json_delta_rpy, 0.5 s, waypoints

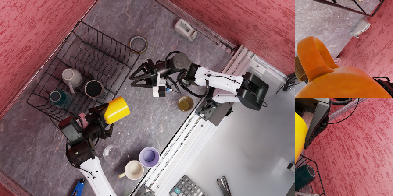R 311 -112 312, 51 85 11, 37 -33 87, 37. L 320 43 250, 1 -82 -57, 58 -46 67, 82. Camera 138 38 1352, 9 -12 -99, -80 -60 0

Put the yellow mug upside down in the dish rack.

{"right": {"position": {"x": 28.6, "y": -36.2, "z": -57.2}, "rotation": {"roll": -6.2, "pitch": 18.7, "yaw": -0.8}}, "left": {"position": {"x": 40.6, "y": 29.2, "z": 6.2}, "rotation": {"roll": 12.0, "pitch": -16.2, "yaw": -1.7}, "grip": 0.43}}
